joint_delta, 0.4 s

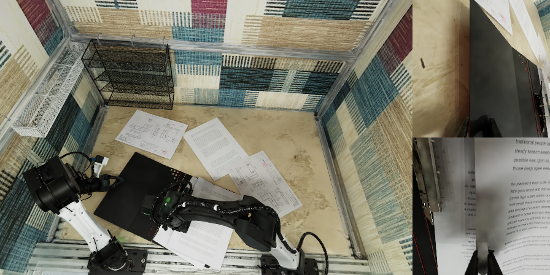R joints 76 125 101 -64 6 94, 128 102 51, 10 -1 -100, -34 -94 -3, 8. L joints 41 118 58 -48 60 54, 298 374 24, 45 -75 -49, -26 -63 73, 18. Camera -110 11 967, 57 0 -82, 4 -100 3

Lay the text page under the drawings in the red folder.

R501558565466501507492 L500500500500500500496
